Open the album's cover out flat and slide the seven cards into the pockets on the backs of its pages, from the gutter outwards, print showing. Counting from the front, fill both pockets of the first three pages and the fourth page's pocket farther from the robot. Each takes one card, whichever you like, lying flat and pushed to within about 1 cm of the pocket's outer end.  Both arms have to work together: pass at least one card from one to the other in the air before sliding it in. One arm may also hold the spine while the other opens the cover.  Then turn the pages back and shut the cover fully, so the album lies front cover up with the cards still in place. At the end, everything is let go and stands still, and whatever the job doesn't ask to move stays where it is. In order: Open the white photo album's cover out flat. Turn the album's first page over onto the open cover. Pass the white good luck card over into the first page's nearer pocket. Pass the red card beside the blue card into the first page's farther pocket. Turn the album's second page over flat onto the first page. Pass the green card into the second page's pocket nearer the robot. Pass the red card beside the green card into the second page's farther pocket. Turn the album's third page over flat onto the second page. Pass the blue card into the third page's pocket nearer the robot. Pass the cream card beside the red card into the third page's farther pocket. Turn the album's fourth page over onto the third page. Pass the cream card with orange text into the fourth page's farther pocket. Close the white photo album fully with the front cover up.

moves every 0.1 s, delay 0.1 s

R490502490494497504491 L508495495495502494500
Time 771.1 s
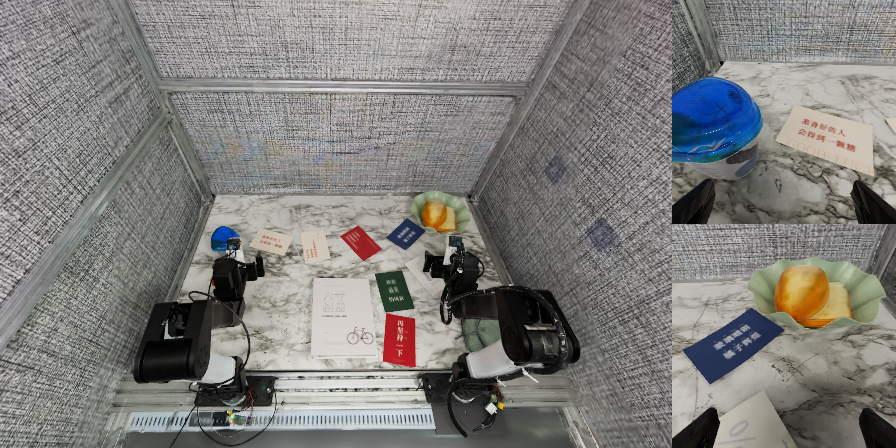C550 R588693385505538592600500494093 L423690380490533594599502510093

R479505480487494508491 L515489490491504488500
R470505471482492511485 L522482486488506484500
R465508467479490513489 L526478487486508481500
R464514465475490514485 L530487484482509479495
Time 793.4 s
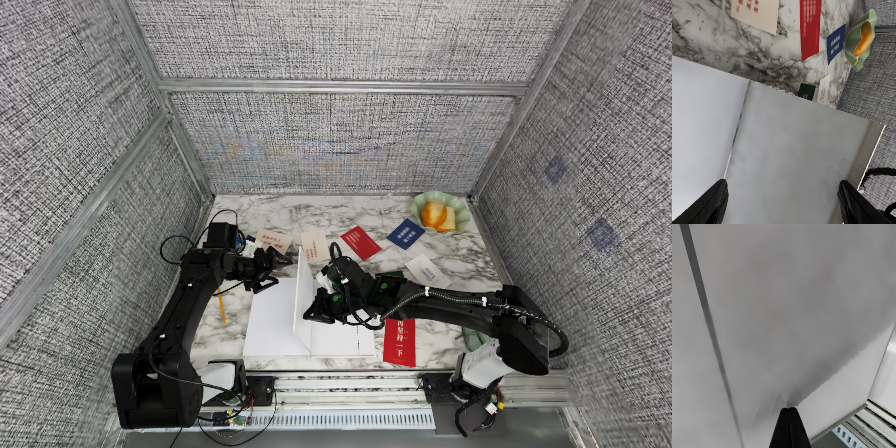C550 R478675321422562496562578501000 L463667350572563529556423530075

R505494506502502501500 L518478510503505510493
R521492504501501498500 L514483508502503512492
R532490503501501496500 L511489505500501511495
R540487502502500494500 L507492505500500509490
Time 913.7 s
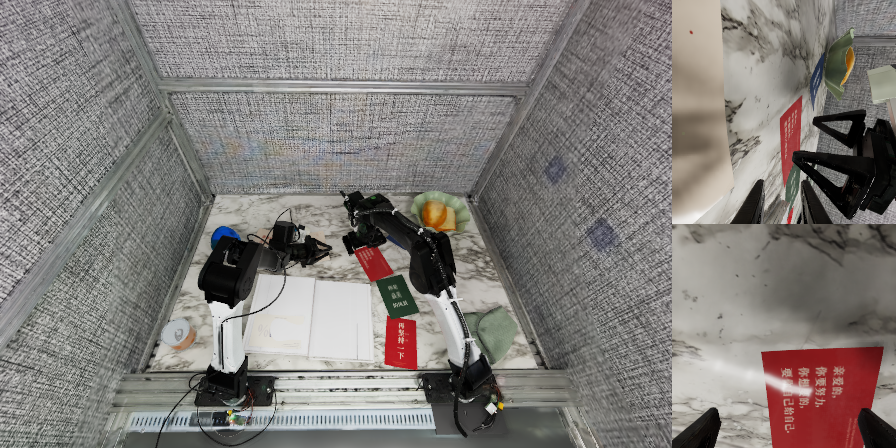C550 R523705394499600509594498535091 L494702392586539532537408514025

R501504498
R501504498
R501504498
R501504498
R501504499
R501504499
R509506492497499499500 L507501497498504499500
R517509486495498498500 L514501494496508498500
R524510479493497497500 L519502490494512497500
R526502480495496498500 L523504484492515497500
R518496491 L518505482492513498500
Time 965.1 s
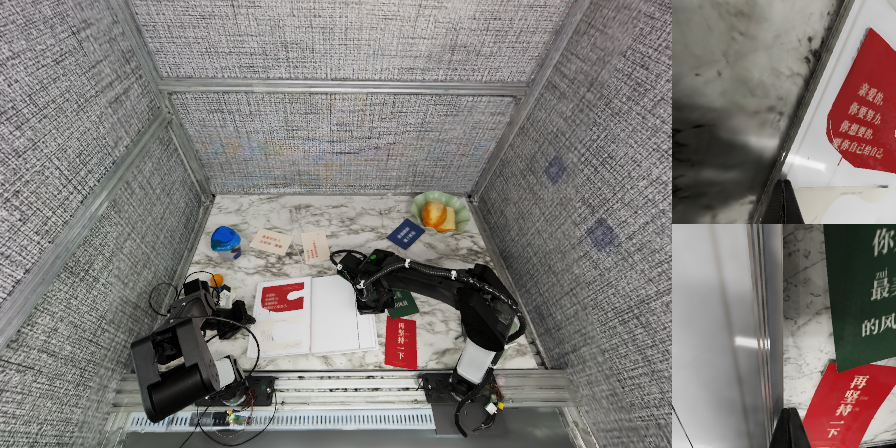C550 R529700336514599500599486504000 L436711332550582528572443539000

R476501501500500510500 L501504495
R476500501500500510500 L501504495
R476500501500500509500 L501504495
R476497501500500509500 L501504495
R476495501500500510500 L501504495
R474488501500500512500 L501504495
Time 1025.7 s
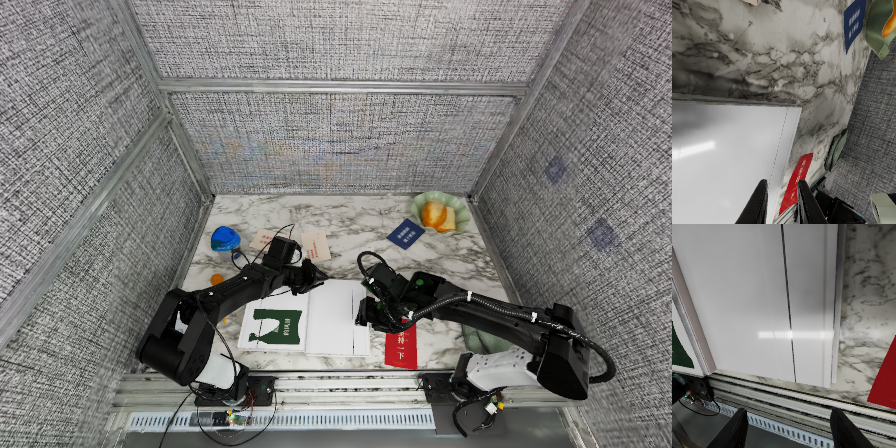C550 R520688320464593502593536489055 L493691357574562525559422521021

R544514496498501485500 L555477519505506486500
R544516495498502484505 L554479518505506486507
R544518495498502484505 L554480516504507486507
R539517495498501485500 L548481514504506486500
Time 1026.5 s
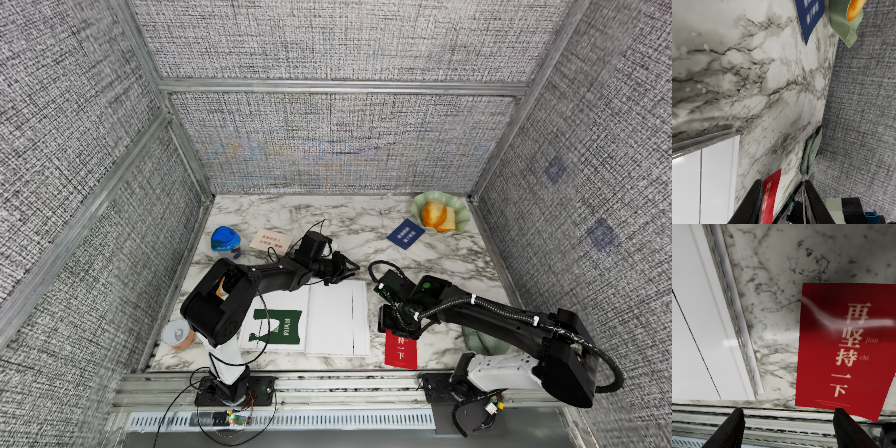C550 R538697319485599501598515485059 L516691365584549522548413513027

R522511498499501490500 L517490504502503494500
R521512498499501491500 L514489503503503495500
R521514497499501490500 L513491502502503495500
R520513497499501491500 L512494501501503496500
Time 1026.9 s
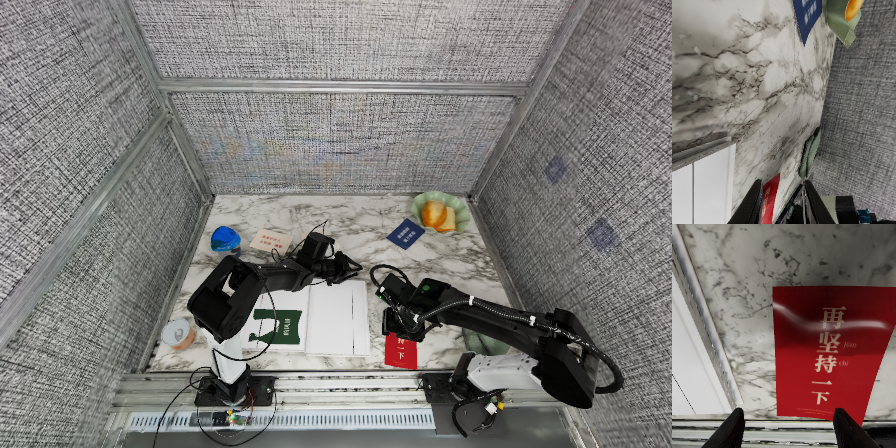C550 R542700318490599501598510484059 L518692366585548522546412512027

R518511498499501491500 L511496500501503496500
R518511498498501491500 L511496499501503496500
R518512498498501491500 L510497499500503496500
R518512498498501491500 L510499498500503497500
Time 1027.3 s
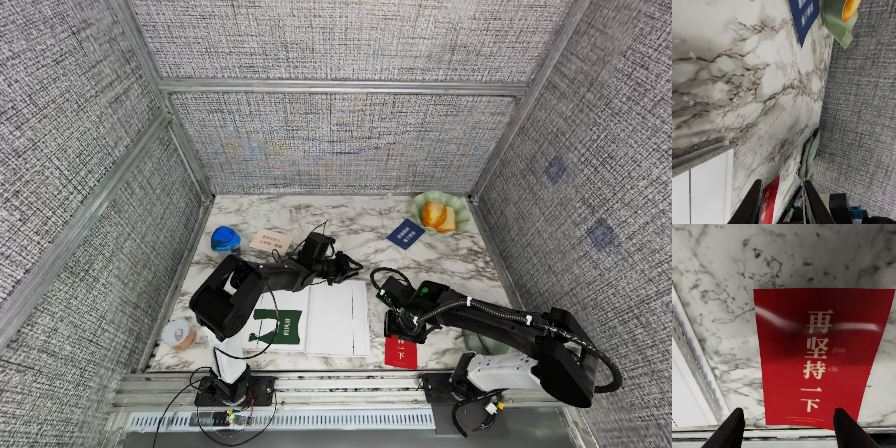C550 R544703318493600501598507484059 L518692367586546523545411510027

R517510498498501492500 L509499497499503497500
R515507498499501493500 L509498497499503498500
R514505498499501494500 L508497497499503498500
R513504498498501494500 L508497496499503498500
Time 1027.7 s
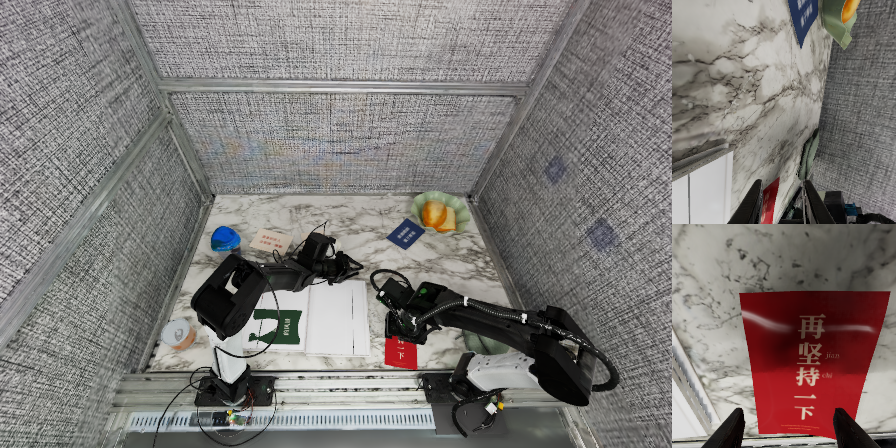C550 R545705318495600501599505483059 L519693367586546523545411510027

R512503497498501494500 L508497496499503498500
R512503497498500494500 L508497497499503498500
R511503497498500495500 L506496499500502498500
R510502497498500496500 L504495501
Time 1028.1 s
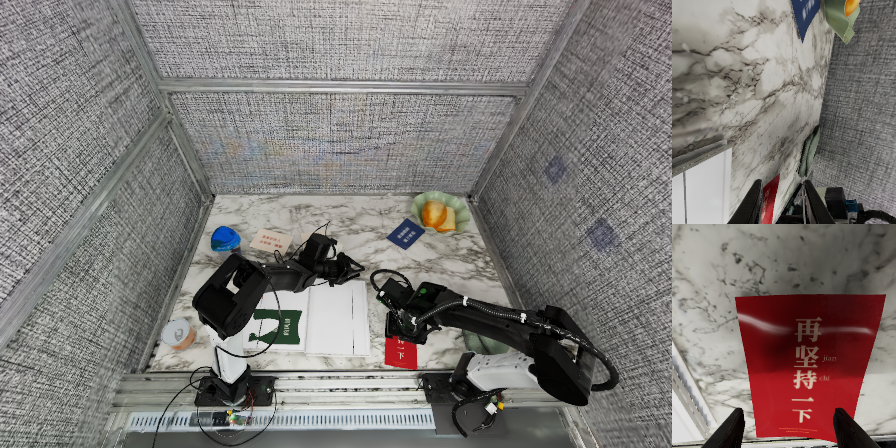C550 R546705319497600501598503483059 L520693366586546521545411511027

R507502497499500497500 L502495502
R504501497 L502496502
R502501498 L501498501
hold
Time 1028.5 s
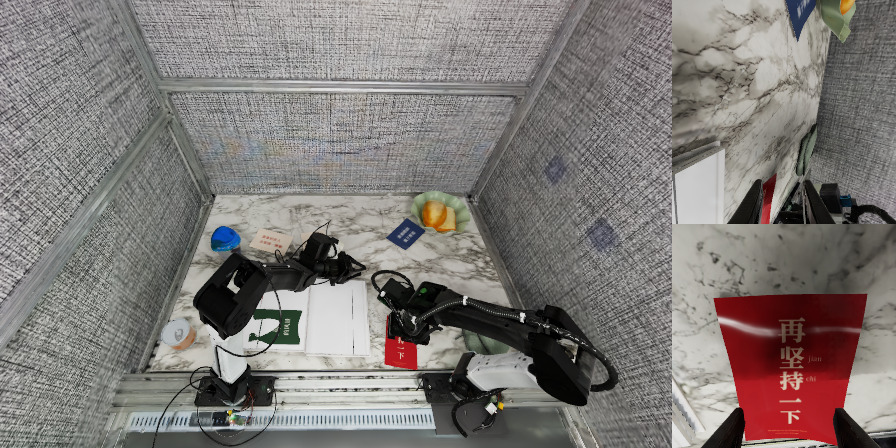C550 R548705318500600500598500482059 L521692366587544521543410510027

hold
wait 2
R499505501
R499510502
R498514502
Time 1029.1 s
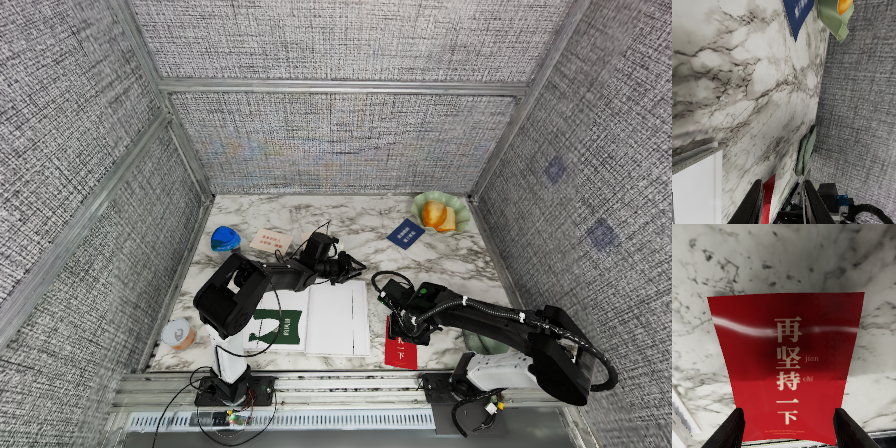C550 R549706318501600500598499483059 L521692366587544521543410509027

R496515503
R494514504
R494513505
R498513501500500501500
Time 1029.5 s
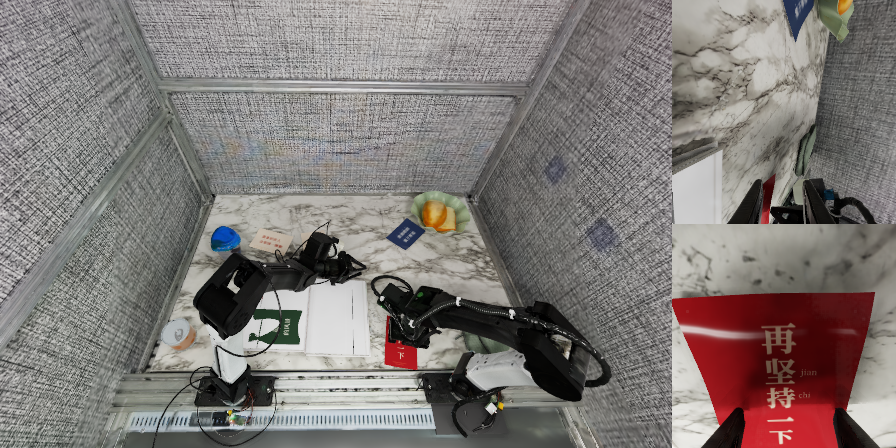C550 R550712317502600499598497483059 L521692366587544521543410509027

R502514497498500499500
R503512496498500498500
R503512496497500498500
R507511506497498498500
R511511516497496499500
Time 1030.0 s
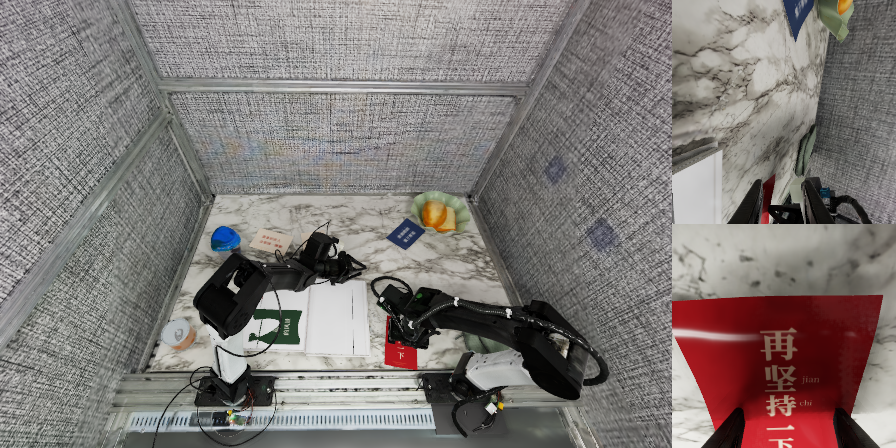C550 R550712317502600499599498483059 L521692366587544521543410509027

R514510524498494499500
R517510529500492498500
R518511530501490497500
R519511531501489497500
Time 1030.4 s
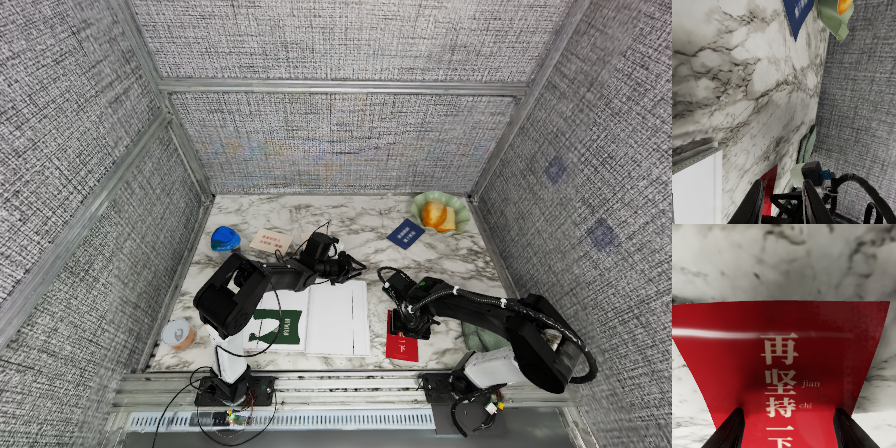C550 R552712323499600494599500486059 L521692366587544521543410509027

R518511533502489497500
R518511534502489497500
R517511535503489497500
R500500500500500500500 L500500500
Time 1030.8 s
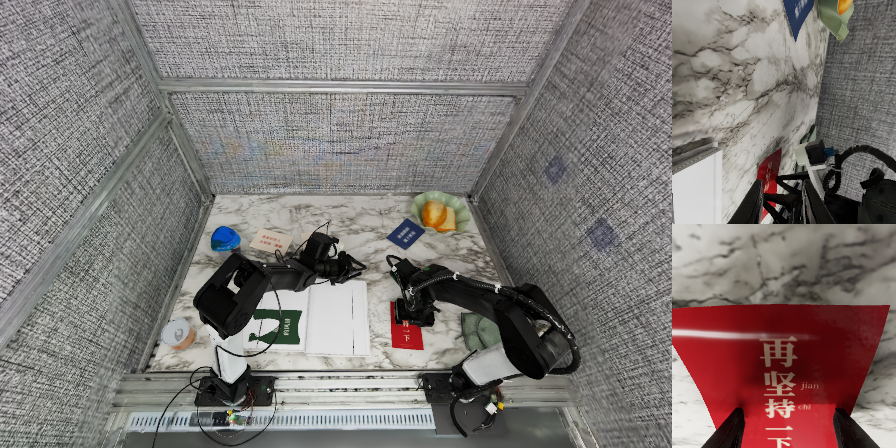C550 R556712331500600493600500493059 L521692366587544521543410509027

R500500500500500500500
R497500490
R497501493
R498501494
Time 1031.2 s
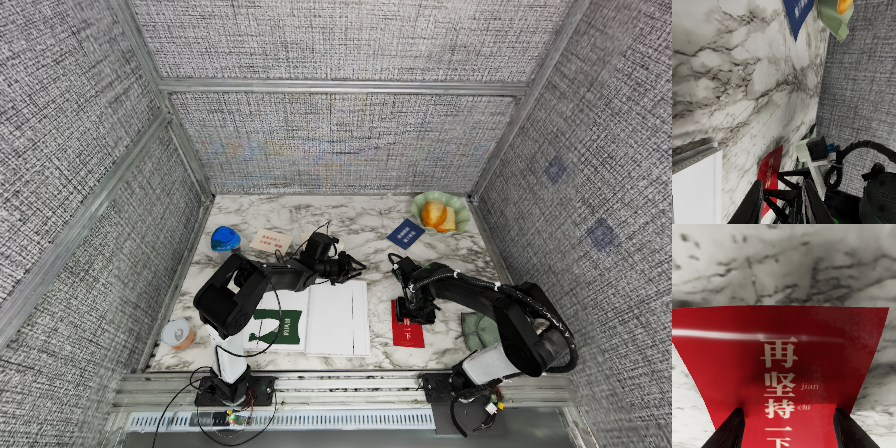C550 R557712332500600493600499494059 L521692366587544521543410509027

R499501496
R499501497
R499501497
R500504495502500500500
R501508492505499499500
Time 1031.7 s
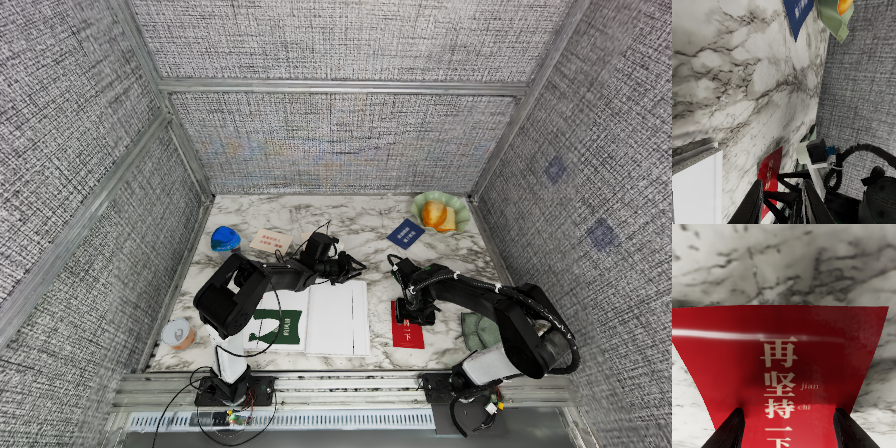C550 R556712331500600494600499493059 L521692366587544521543410509027

R501507493504499499500
R502507493
R504507499498499499500
R506507504497498499500
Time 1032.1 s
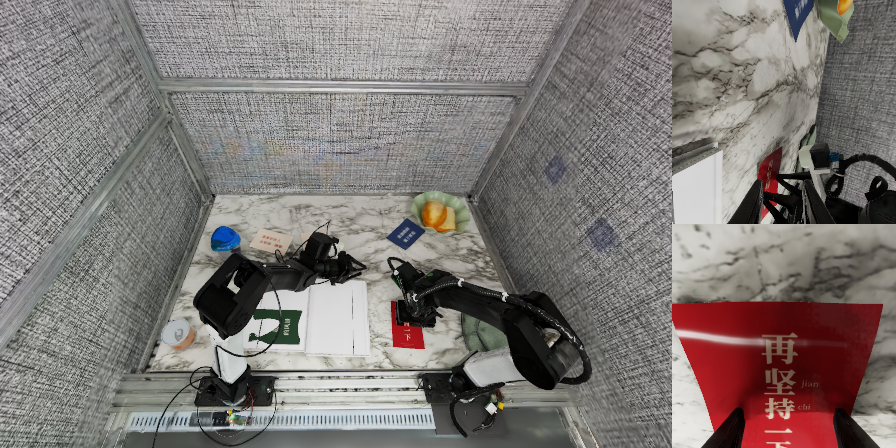C550 R556712331500600501600500494059 L521692366587544521543410509027

R508507510497497499500
R509507515498495499500
R512507521499493499500
R513507526499492499500
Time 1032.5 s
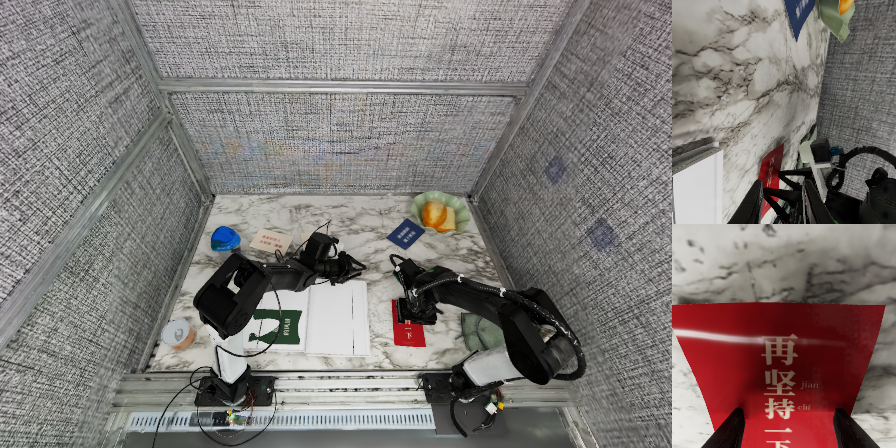C550 R558712333500600498600500496059 L521692366587545521544410510027

R514507530500491499500
R513507532500491499500
R513508533501490499500
R513508535502490499500
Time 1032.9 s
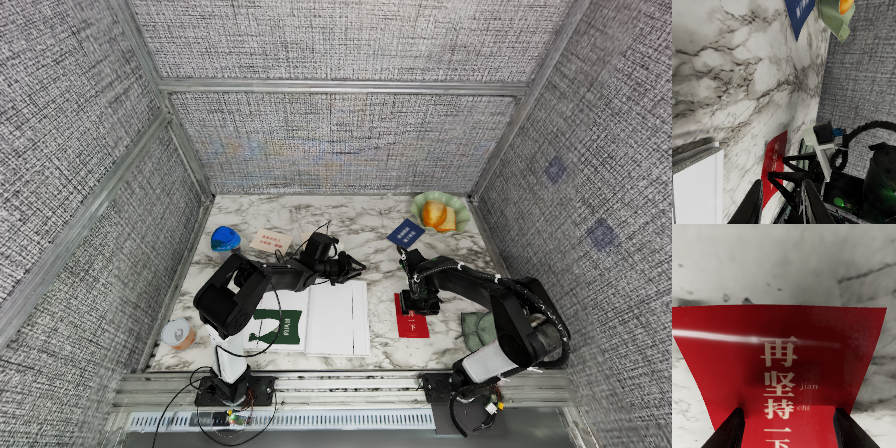C550 R561712340500600496600500501059 L521692366587545521544411510027

R513508536502490500500
R513508537503491500500
R513508538503491500500
R512509538503490500500
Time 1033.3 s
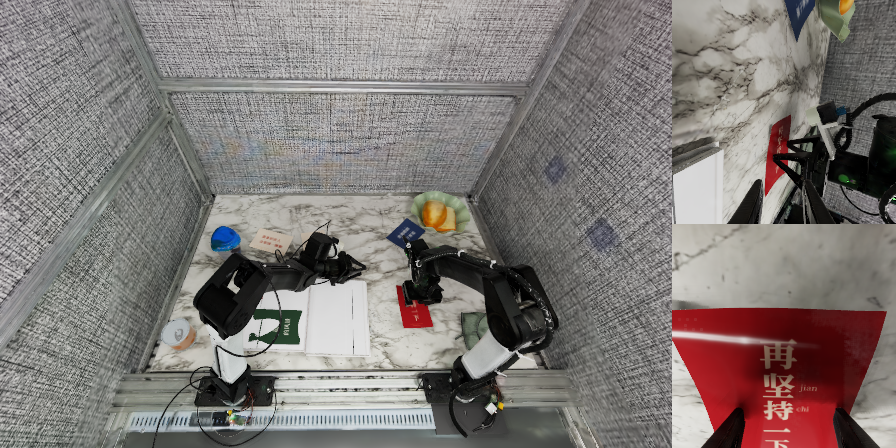C550 R565712348500600495600500507059 L521692366587545521544411510027

R512509538503490500500
R512509538503490500500
R500500500500500500500 L500500500
R500500500
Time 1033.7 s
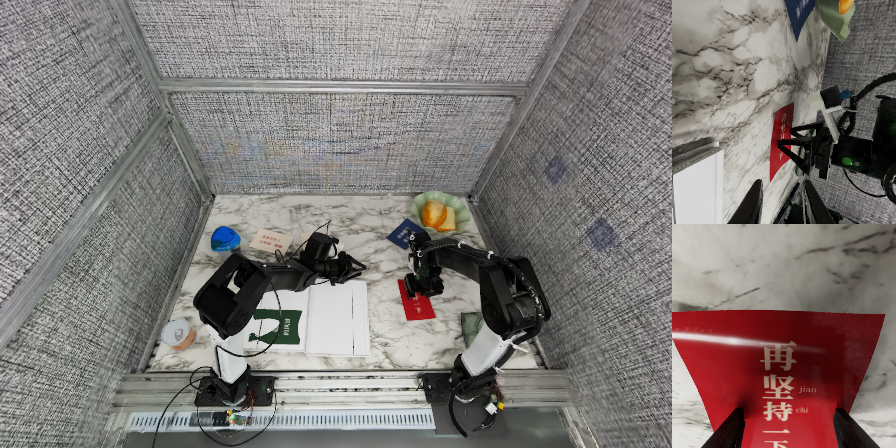C550 R568712354501600495599500512059 L521692366587545521544411510027

R499501493
R500501498
hold
hold
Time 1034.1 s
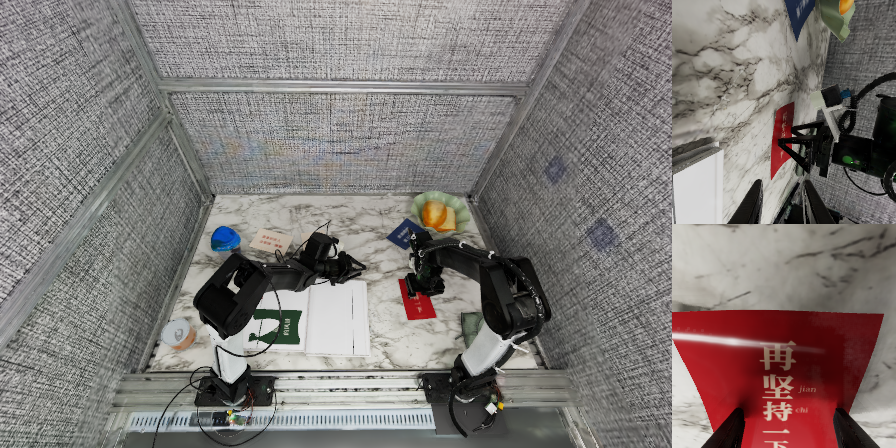C550 R568712354501600495599500511059 L521692366587545521544411510027

R499495500500500500533 L511506495500503500500
R499489500500500500533 L521512491500505500500
R494484499502501500518 L528517489500507500500
R489479501505502499500 L527516492500506499500
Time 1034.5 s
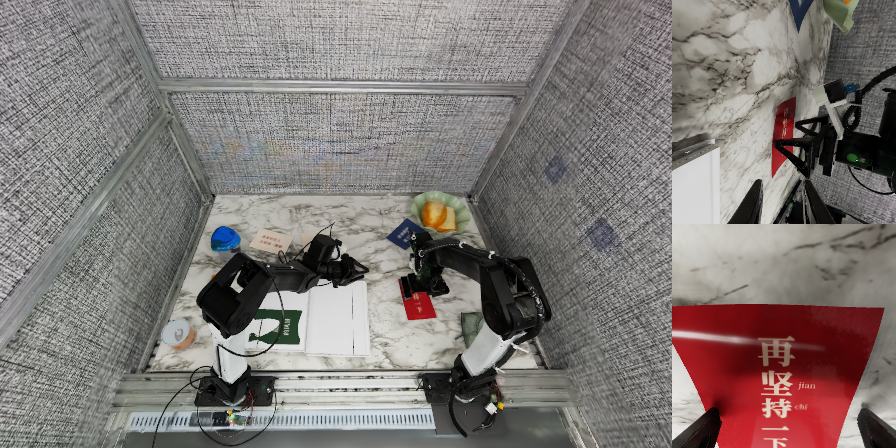C550 R569712353501600494599499511091 L524694363587545517544411509027

R485477504507502500500 L522510496501504499500
R489481506507503500500 L515503501502502498500
R494486507505503500500 L514501502503502498500
R497490508504502500500 L512502502502502498500
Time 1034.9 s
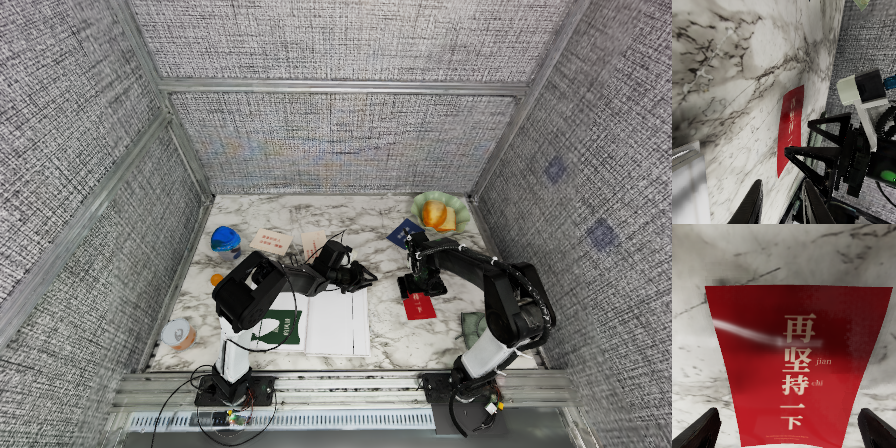C550 R565708351503600497600498509091 L531699360588546512545411507027

R497491508503501501500 L512504501
R497491508503500501500 L511504500501502499500
R497491508504500501500 L511504501
R497491508503500501500 L511503502501502499500
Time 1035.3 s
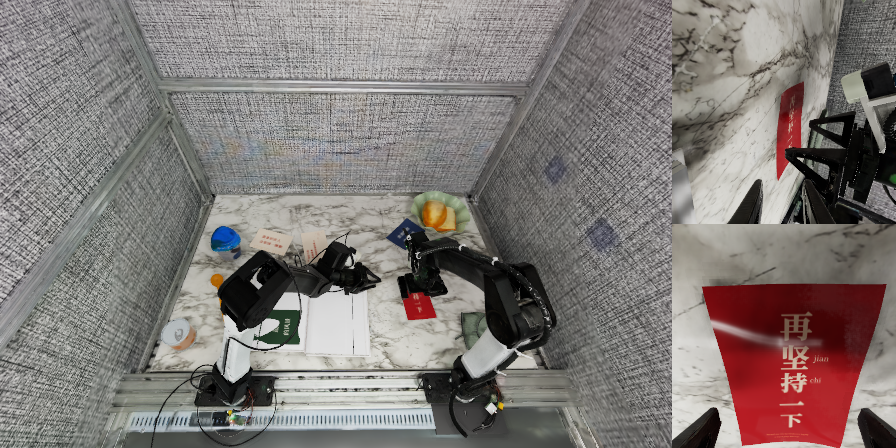C550 R565708352503600497600497508091 L533700359588546510545411506027

R498493506 L510504501
R498496504 L508503501
L506502501
L504501503
